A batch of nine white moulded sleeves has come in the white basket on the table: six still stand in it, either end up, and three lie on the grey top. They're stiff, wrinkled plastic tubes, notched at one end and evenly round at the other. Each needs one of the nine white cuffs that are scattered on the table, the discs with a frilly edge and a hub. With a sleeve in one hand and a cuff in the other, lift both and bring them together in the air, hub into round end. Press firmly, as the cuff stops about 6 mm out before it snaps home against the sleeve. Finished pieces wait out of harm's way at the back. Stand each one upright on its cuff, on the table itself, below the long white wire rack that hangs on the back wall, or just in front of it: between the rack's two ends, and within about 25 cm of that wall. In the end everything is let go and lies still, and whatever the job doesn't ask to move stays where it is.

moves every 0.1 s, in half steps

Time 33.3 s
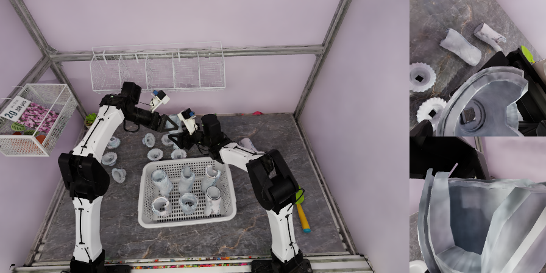C549 R467665397412523541546522586059 L468656397581558514551445433088

L516506512
L515506510
L516506512502498503500
L513506511
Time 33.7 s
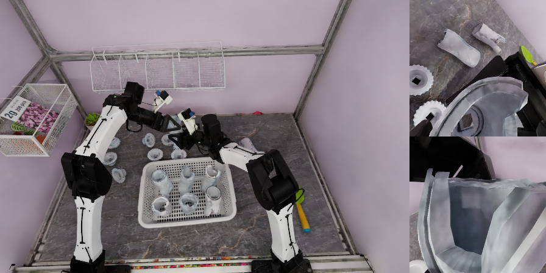C549 R467665397412523541546522586059 L470657397581558513550445433088

L509504511
L504502507
L502498508503496505500
L502498508503496505460
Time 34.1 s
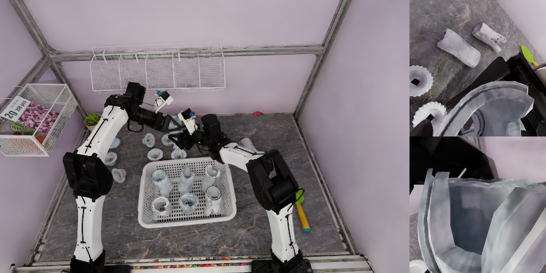C549 R467665397412523541546522586059 L471657398580558513550445433080

L502498508503496505460
L503500505502498503460
L504500502501498502460
L502500503501498502460
